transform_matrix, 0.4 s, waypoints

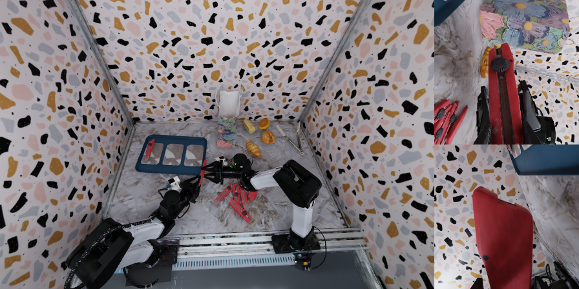R 310 75 132, 16 98 -15, -39 -7 -92, 43. L 267 101 141, 79 -60 -14, 24 8 97, 28. Camera -113 73 882, 61 -8 -79, -9 -100 3
right matrix: 0.906 -0.390 0.163 0.310 -0.207 -0.072 0.976 0.075 -0.368 -0.918 -0.146 0.132; gripper: 0.043
left matrix: 0.568 0.236 0.788 0.267 0.797 0.079 -0.598 0.101 -0.204 0.968 -0.143 0.141; gripper: 0.028

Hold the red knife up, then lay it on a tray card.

right matrix: 0.891 -0.421 0.171 0.300 -0.233 -0.101 0.967 0.020 -0.390 -0.901 -0.188 0.142
left matrix: 0.575 0.213 0.790 0.267 0.799 0.061 -0.598 0.101 -0.176 0.975 -0.135 0.142; gripper: 0.000
